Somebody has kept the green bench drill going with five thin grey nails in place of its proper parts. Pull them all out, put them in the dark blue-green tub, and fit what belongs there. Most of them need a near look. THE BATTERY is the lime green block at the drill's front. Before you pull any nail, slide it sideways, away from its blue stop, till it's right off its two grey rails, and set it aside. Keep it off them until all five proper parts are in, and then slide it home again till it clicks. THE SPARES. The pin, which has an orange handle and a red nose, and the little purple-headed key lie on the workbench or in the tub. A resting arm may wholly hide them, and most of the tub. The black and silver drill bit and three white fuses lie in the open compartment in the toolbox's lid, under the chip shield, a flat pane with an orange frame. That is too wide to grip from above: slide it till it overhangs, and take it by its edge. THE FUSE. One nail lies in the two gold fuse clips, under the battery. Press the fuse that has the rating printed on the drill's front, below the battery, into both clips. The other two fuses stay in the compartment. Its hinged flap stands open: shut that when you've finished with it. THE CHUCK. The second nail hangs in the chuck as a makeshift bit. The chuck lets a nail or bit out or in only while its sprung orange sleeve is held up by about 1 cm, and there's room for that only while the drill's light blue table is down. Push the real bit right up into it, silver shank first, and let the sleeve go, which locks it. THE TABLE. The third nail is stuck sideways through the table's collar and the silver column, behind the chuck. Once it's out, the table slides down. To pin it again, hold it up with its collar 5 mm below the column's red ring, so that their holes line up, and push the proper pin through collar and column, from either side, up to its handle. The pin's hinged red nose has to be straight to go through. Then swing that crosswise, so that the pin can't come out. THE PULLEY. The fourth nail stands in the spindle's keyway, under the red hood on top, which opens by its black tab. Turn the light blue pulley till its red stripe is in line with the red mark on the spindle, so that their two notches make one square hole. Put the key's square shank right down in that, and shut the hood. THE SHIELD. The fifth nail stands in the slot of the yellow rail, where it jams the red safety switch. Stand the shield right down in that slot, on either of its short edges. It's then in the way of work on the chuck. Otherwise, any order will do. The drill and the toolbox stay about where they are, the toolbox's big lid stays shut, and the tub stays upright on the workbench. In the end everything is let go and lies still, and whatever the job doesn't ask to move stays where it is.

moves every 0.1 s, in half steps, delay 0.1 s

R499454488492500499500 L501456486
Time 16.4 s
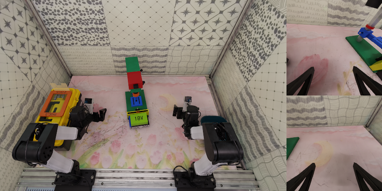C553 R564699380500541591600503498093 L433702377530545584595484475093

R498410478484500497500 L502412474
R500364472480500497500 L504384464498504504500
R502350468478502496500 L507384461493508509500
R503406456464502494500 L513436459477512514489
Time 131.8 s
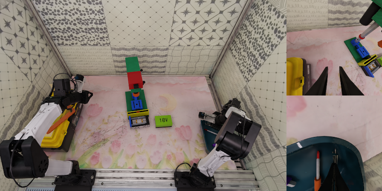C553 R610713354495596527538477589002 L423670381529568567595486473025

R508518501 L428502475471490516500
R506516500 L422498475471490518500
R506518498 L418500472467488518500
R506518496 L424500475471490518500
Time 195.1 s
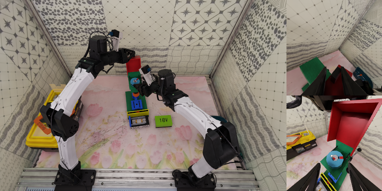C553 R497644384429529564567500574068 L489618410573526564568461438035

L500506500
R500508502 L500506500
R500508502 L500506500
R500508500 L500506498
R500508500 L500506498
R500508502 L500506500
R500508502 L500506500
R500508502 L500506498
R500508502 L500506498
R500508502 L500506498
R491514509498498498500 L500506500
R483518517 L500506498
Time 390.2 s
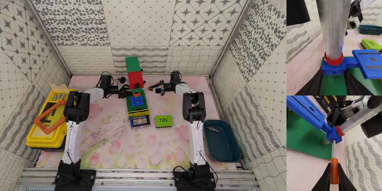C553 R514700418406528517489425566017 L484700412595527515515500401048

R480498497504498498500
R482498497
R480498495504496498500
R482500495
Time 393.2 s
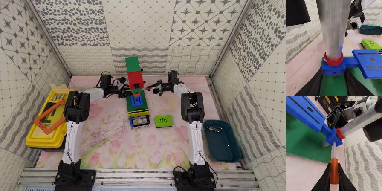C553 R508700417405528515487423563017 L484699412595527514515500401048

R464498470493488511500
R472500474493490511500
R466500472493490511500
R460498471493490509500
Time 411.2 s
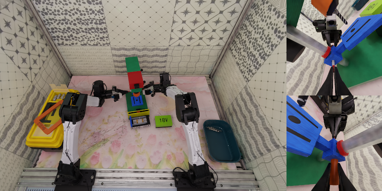C553 R498700415405527514488424564017 L476699409596512524506578437004

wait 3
R498500498 L500500500500500500512
R496500498 L500500500500500500512
R496502498 L500498502502500500508
R496502498 L500492506
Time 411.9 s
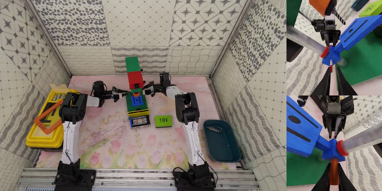C553 R498700415405527514488424564017 L476700408596512523506576435015

L501498514504494502500
L500502522504492502500
L500506526502490502500
L500506526502490502500
R496502498 L500510530502488504500
L498512534502484504500
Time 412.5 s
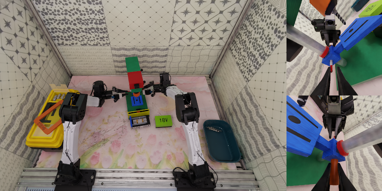C553 R498700415405527514488424564017 L476700409596513523506576435016

R496502498 L499516540502482504500
L497518542502482504500
L497514540502482504500
L498510534504484504500
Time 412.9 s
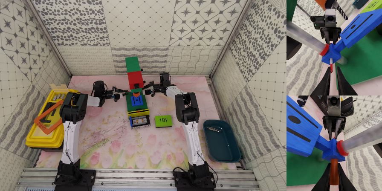C553 R498700415405527514488424564017 L476701411596514526507575434016

R496500498 L498506530504486504500
L498506528504488502500
L498504526504488502500
R496502498 L498504526506488502500
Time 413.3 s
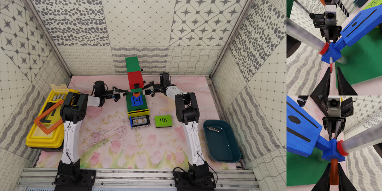C553 R498700415405527514488424564017 L476702411595515527507574434016

L498502522506490502500
L497498518506494502495
L497494512506496500495
L496490506504498500493
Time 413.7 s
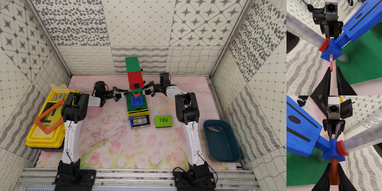C553 R498700415405527514488424564017 L476704414594516531509575434012

R496500498 L498490502504500500494
L498492500
L500496498
L500496498
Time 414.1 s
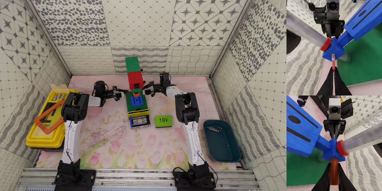C553 R498700415405527514488424564017 L475703414594515532510576436004

L500496498
L500496498
R496502498 L500496498
R496500498 L500496498
L500496498
L500496498
R496502498 L500496498
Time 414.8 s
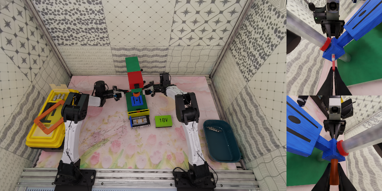C553 R498700415405527514488424564017 L475703414594515532509576435004

L500496498
L500496498
L500496498
L500496498
R496502498
hold
R496502498
R500502500 L488498497
R502502502 L476498496
L469498492
L461500489
L461500491
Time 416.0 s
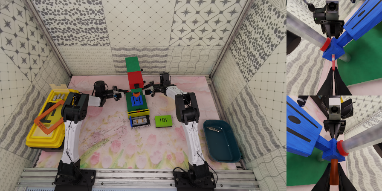C553 R498700415405527514488424564017 L475703414594515531509577437004

L465502492
L470502496498498498496
L486488503
L496484506508496499500
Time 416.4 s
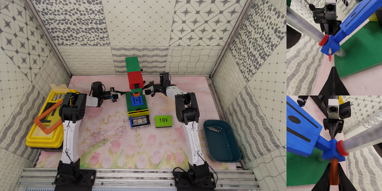C553 R498700415405527514488424564017 L471705412594516529508574433000

R500500500 L500500500500500500500
L500500500
L500500500500500500505
hold
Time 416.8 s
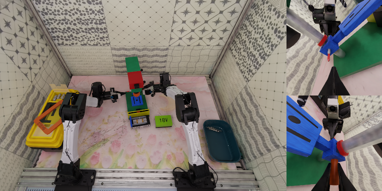C553 R498700415405527514488424564017 L471705412595516528508573432000

hold
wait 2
L501482492504498500500
L503464480506496502500
L502448474510494501500
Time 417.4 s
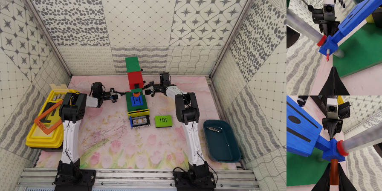C553 R498700415405527514488424564017 L471707409595517528508571430000

L501432484516492501500
L502432494518492501500
L504454502514494501500
L504474504508494499500
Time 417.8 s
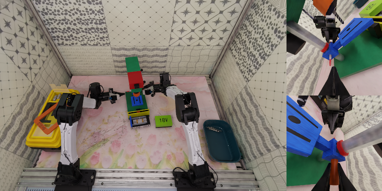C553 R498700415405527514488424564017 L470699406594515529508575434000

L511484509506494500500
L517486511504494500500
L523486512504496500500
L517488513504496500500
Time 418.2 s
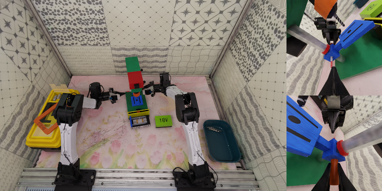C553 R498700415405527514488424564017 L472698405594515529508575435000

L515486515504494500500
L515486519504494500500
L519486521504494500500
L519486521504494500500
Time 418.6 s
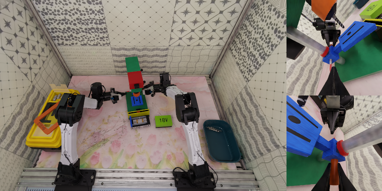C553 R498700415405527514488424564017 L474698405594515529508575435000

L513490519504494500500
L507494518502494500500
L503496518502494500500
L503494518502494500500
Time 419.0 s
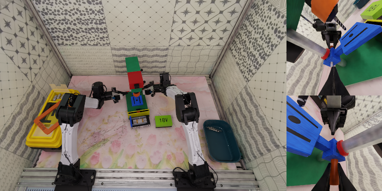C553 R498700415405527514488424564017 L475697406594515529508576435000

L503496516502494500500
L503496516502494500500
L503498512
L503502508
L502504504
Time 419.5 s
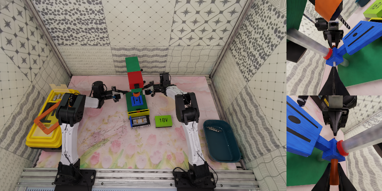C553 R498700415405527514488424564017 L476696408594515532509577437000

L502506502
L500508500
L500508500
L500508498
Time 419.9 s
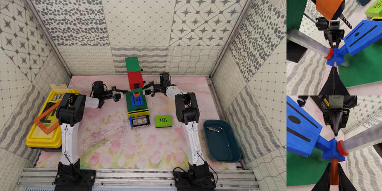C553 R498700415405527514488424564017 L476696408593515532510577437000

L500504498
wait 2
R492500495500498500500 L500506504
R481498489500494502500 L499512510
R477496486500494502500 L499518516
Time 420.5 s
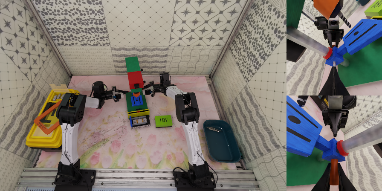C553 R498700415405527514488424564017 L476697409593515532510577436000

R473496482500492502500 L497518516
R473496482500492502500 L497516516
R475496482500492502500 L495514516
R475496484500492502500 L495516516
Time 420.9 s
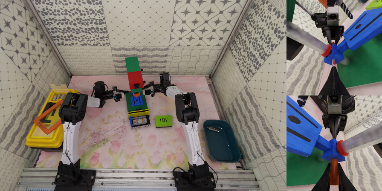C553 R498700415405527514488424564017 L477700411593515532510577437000

R475496482500492502500 L493516517
R475496482500492502500 L495514510
R475496482500492502500 L494508504
R475496482500492502500 L494504500
